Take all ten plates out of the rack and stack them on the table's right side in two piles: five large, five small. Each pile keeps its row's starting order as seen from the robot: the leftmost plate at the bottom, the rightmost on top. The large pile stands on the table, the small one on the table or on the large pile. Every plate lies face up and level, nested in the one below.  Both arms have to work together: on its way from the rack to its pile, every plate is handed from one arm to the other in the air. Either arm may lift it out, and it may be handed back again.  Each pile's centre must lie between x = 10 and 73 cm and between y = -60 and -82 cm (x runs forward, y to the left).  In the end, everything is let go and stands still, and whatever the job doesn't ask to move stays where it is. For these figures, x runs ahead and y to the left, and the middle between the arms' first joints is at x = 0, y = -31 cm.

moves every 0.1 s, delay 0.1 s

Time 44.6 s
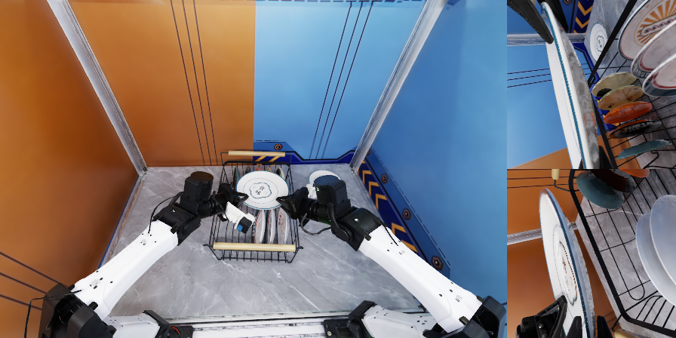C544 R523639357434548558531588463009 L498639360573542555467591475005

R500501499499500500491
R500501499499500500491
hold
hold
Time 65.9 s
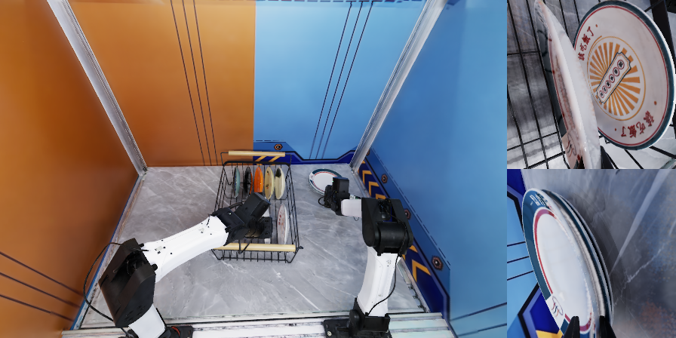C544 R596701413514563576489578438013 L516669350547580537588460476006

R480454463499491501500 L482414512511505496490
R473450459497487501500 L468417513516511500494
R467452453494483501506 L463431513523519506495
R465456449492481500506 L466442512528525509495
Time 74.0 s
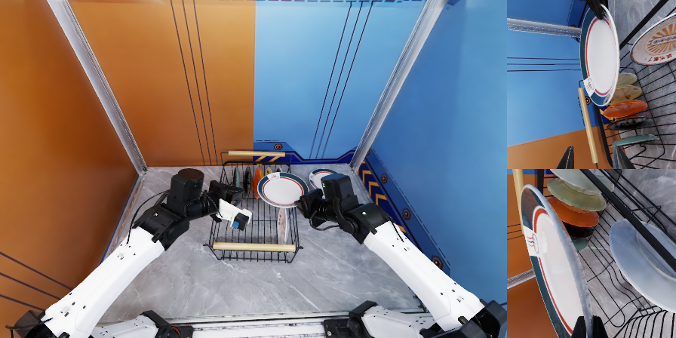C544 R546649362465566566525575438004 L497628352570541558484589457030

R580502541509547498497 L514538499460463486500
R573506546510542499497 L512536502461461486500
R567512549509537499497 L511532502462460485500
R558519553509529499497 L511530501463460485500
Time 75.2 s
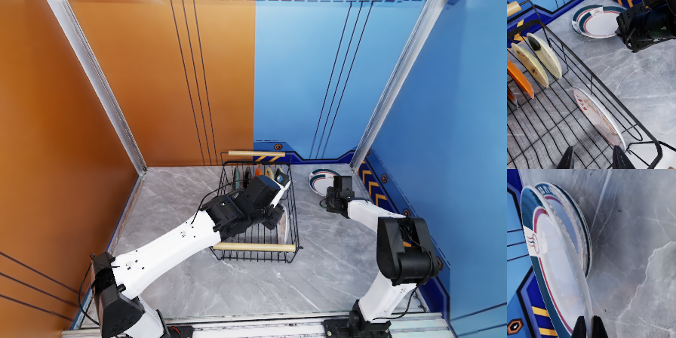C544 R591693402514572568489569429004 L523641350547567557580495440030

R516488557517499499497 L519575488467467493500
R512483544515500499497 L513569490474474496500
R508481536513500499497 L507557493481479498500
R505478527512500499497 L499538495489487501500
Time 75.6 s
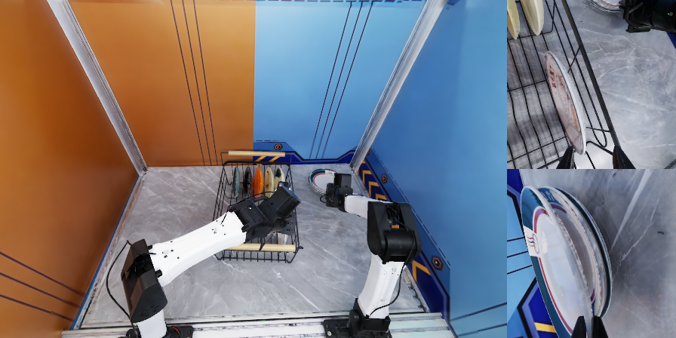C544 R595697412513569572490573432004 L532656348542576549590471468030

R503476522511500499497 L494529495493493504500
R503475519511501499497 L491527495495497507500
R504475518510501499497 L490528494496499509500
R504476518510501499497 L489529494497500510500
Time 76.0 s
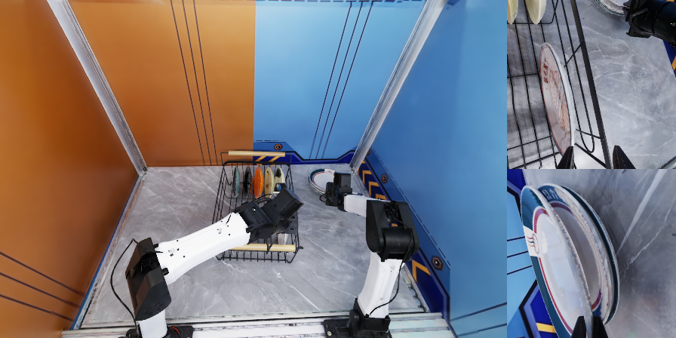C544 R595697413513567573490574433004 L533656348543575550590465475030

R504476517509501499497 L489529494497501511500
R504478515509501500497 L490526495498501510500
R503485511506501500497 L491519497498501508500
R502493505503501500497 L492511498500501507500
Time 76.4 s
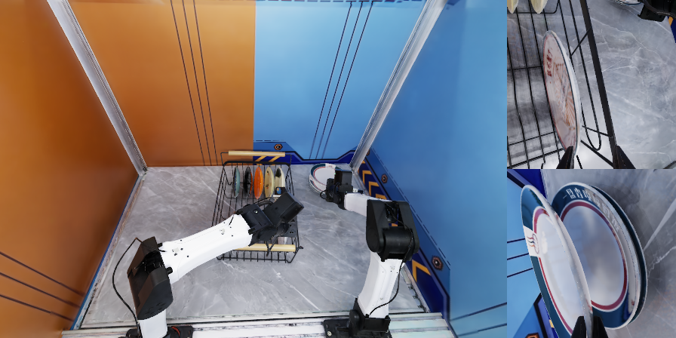C544 R595692418513562578490579439004 L532662347539579547592468476030

L494504499501501505500
L496501500501500503500
R500502499 L498500500
hold
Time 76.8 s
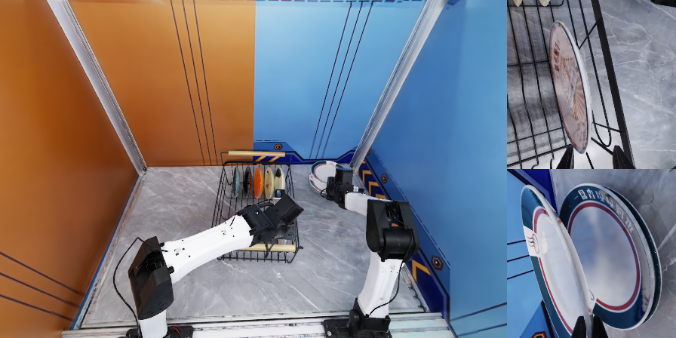C544 R596691418513561578490579440004 L530664347536580547593472475030

R500502499
R499502499
R500502499
hold
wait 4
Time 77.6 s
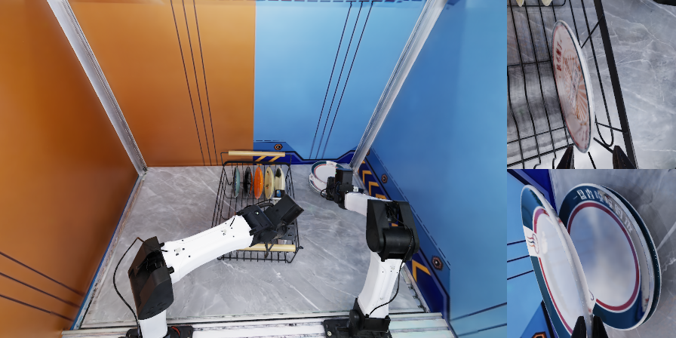C544 R596691418514561578490579440004 L530664347536581547593473475030

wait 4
R500506499 L503502503
R501512500498500500497 L504507506500500498500
R501521500 L508514510
R501526501498500501497 L511518514500501497500
R500522502 L513523514
R499517503 L512524515
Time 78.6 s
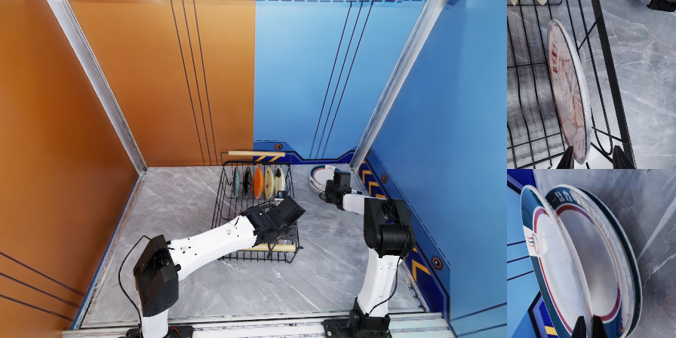C544 R596699418513565575489576436004 L533668349536580547593473475030

R499509503 L509520513
R499506503 L506514511
R499506500501500500508 L503508507
R499506499 L501504505
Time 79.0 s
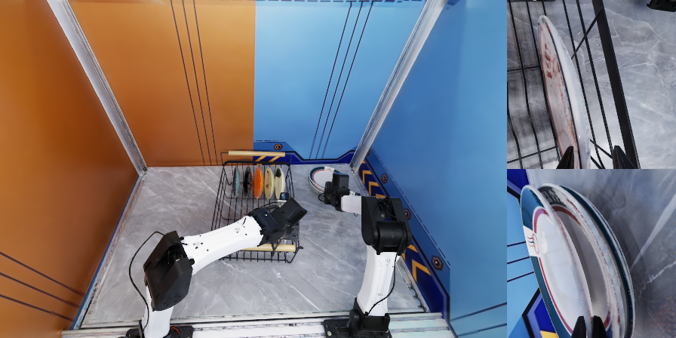C544 R596701419514563576489578438004 L535673351536580547593473475030

R499506498500500500514 L498502504500501496492
R500506498500500500509 L495502503499500495492
R500508496 L490501503499500492479
R500511495 L488493503499500488483
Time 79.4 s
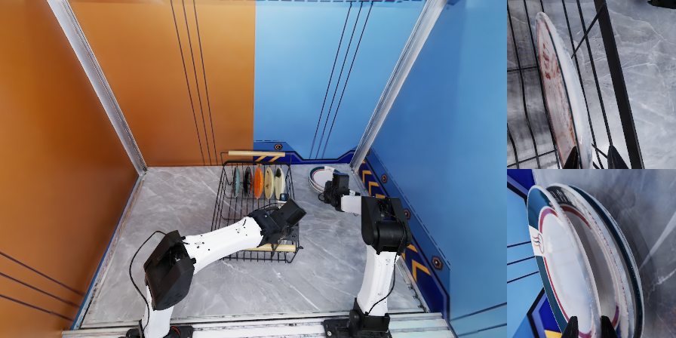C544 R596700420514561578489579440013 L535677351537581546593472475012

R498509491 L489485503500501486493
R497507488497499500500 L493483503500501485500
R496502480497499500500 L497479502500501488500
R496495475 L499474502501501490500
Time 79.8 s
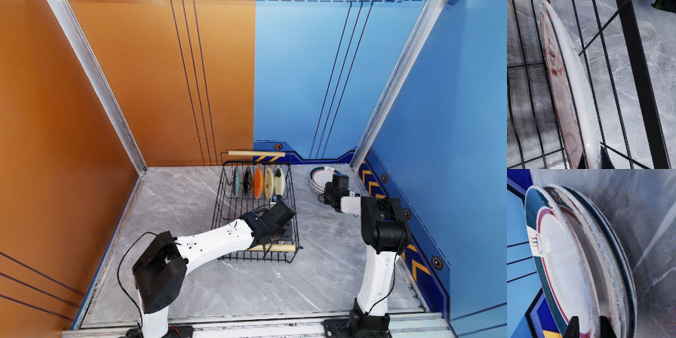C544 R596702418514562577489578439013 L531677352542578546591465475006

R493482471 L499459502501501492505
R490476467498497500500 L499443501501500492500
R484464464498493501500 L497426501502500492500
R478456460498489501500 L496414504504500491500
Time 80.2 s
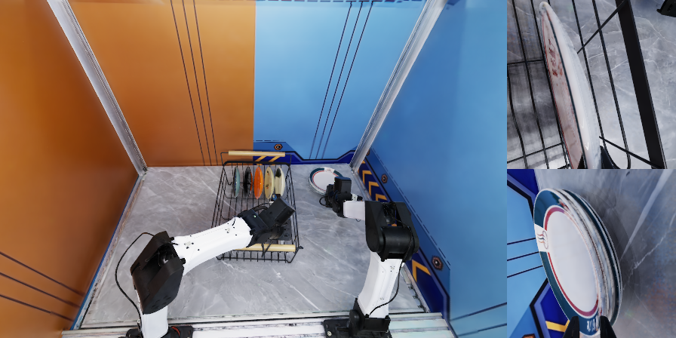C544 R595694412514558580489581442013 L531672351542580543591466476006

R472455455496485501505 L485408506511506495490
R467458452494482501505 L473406507516512500494
R464463450491480501505 L465419507524520506495
R464468448490480500500 L464432507530525510495
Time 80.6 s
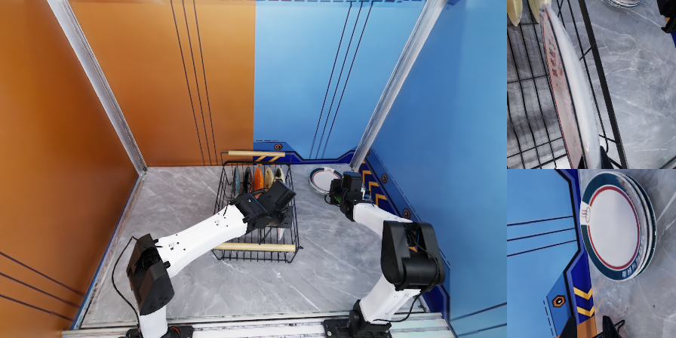C544 R589670403505551586495586449018 L527653353543578546589471466006

R464472446489479500500 L469451506534530513495
R464473446489479500500 L475465506537532515495
R464472446489479500506 L478474509538533516495
R464466448490479500506 L483472514540533514495
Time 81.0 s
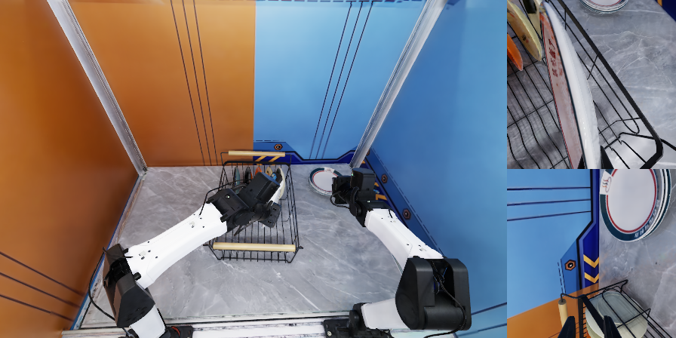C544 R582655391493551586503586449021 L517649352543576550576499435006

R463461449491478500505 L485465517542533511495
R464459449492478500500 L488458517544534509495
R461467448491478500500 L490454515545536508495
R458475447491477500500 L491453514545537507495
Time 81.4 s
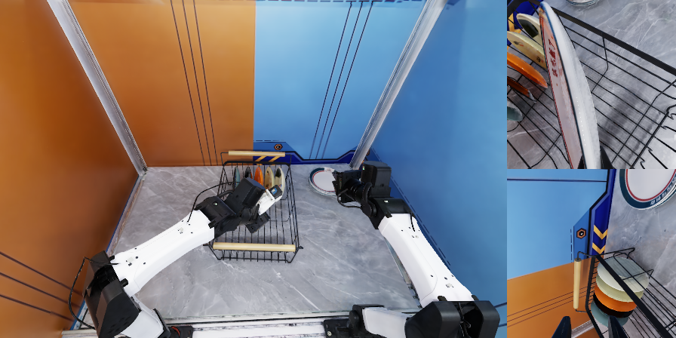C544 R573635380479548585512588454026 L509651354544571555548533419006

R451487447491476500500 L492454513544537507495
R448495448492475500500 L493455512544537508495
R442505449493474500500 L494455510545538508495
R439509451494474499500 L494455509545538508495
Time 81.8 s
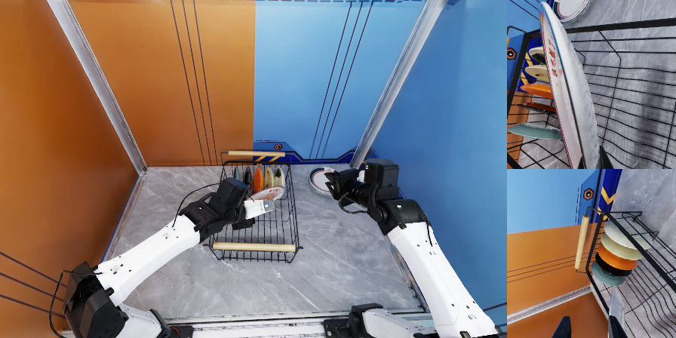C544 R559627368461547579521588457026 L503651357551565556511560421006

R440514455495475499500 L494455507545538508495
R444522459495476499500 L495454506544538507495
R455527466494480498500 L497454504541535505495
R463524472496483498500 L499456502537531503495
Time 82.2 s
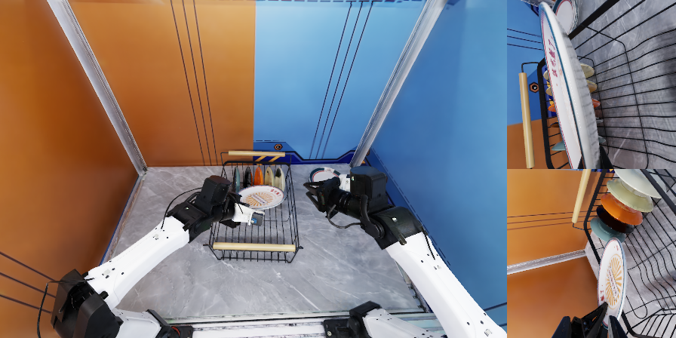C544 R540628357444547568530588464026 L497650359559560554475577442006

R474516478497487499500 L503458499531525499495
R482513482498490499500 L505459498526520496495
R491510486498494499500 L507460497520514493495
R494511488497495499500 L507461498516510491495
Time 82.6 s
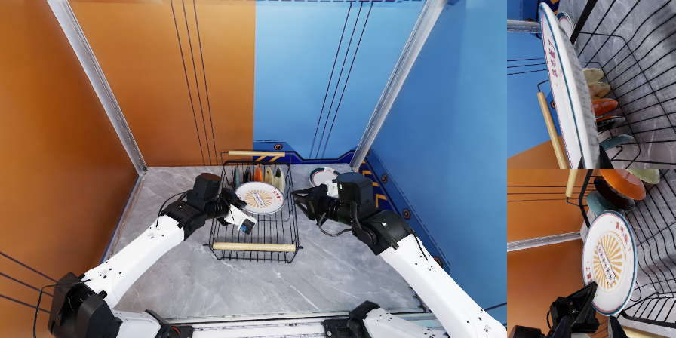C544 R534629353438546563533589467026 L496649360564558551459582459006

R497511490497496498500 L506461499514507490495
R499512490496496498500 L506461499513506489495
R499513490496496498500 L505461499512505489495
R499513490495496498500 L506464500511505489495
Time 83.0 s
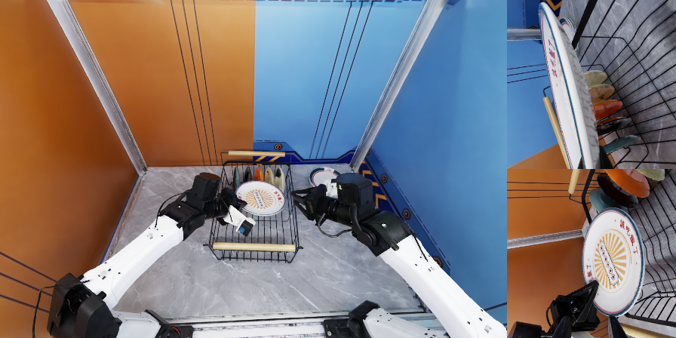C544 R533629353437546563533589468026 L496646359566555551459584464006

R499512491496497498500 L506472501509504491495
R499510492496497498500 L506484503506502494495
R500508493497498498500 L504493504503501497495
R500505495498499499500 L502498503
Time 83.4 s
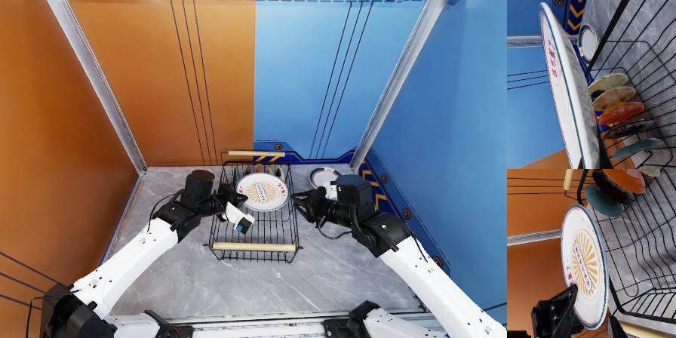C544 R533631351437548561534588467026 L498639359572545553464589473006

R500503497 L501500503
R500502499 L500502502
L500503502
L499503502
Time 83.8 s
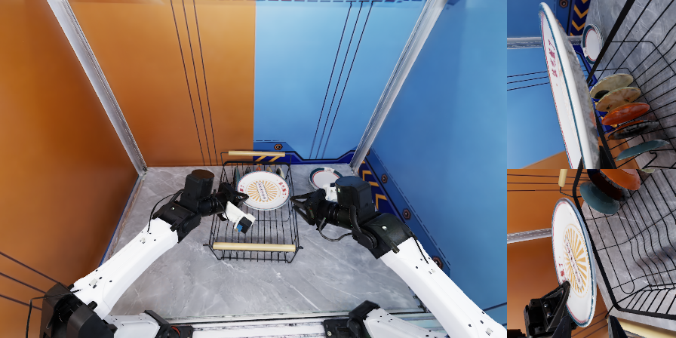C544 R533632350437549560535587466026 L498638359572544553464590474006

L499503502
L499503502
L500503501
L500503501
L500503501
L500503501
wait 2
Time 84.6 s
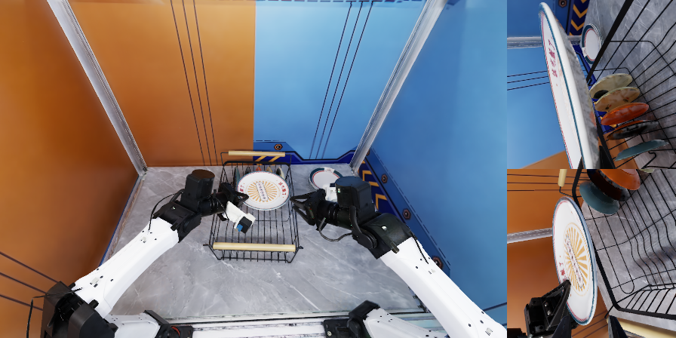C544 R533632350437549560535587466026 L498639359572545553464589473006

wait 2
R494504505498500501500
R488510509497500501500
R480516514495500502500
R477518518495501503500
R481513517496502503500
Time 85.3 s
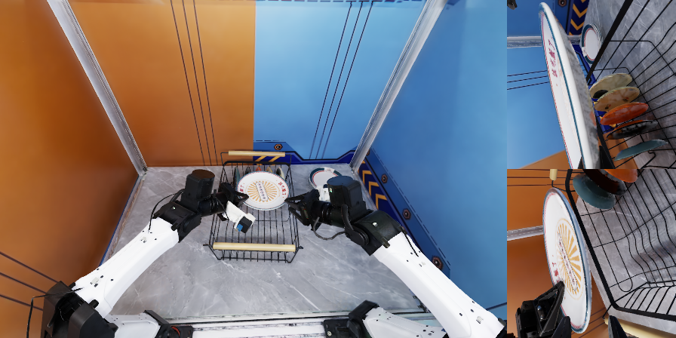C544 R527638352435552555536585462026 L498639360572545553464589473006

R487507515498503503500
R494499510501503503493
R497496507502502503493
R499496506502502502500
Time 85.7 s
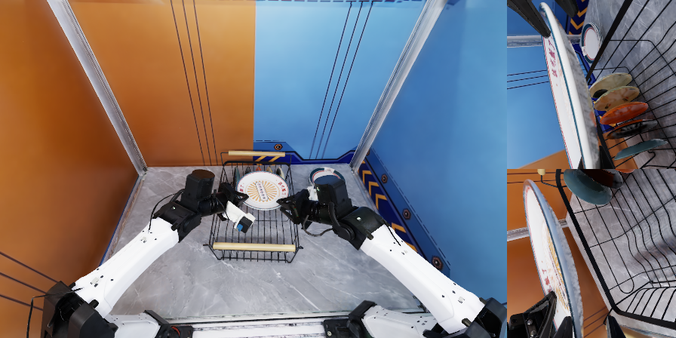C544 R524640354434553554535585459020 L498639360572545553464589473006

R500496505
R500497504
R501498504
R501498504501502500490
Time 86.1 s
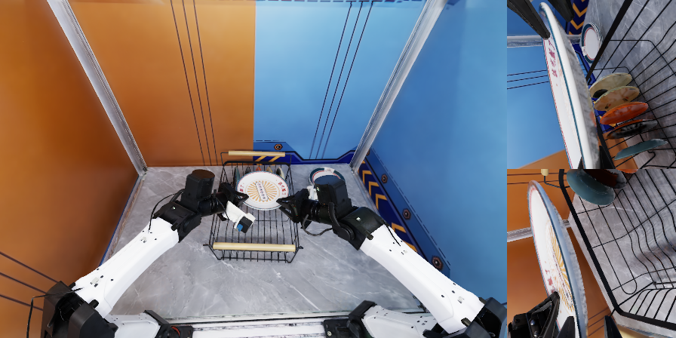C544 R524640355434552555533585460020 L498639360572545553464589473006

R501499503500501500490
R501500502500501500494
hold
hold
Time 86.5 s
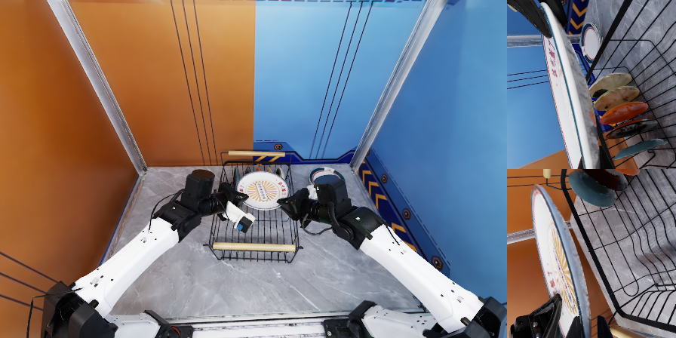C544 R524640355435551556533585460009 L498639360572545553464589473006

hold
R500500500500500500491
R500499500500500500491
hold
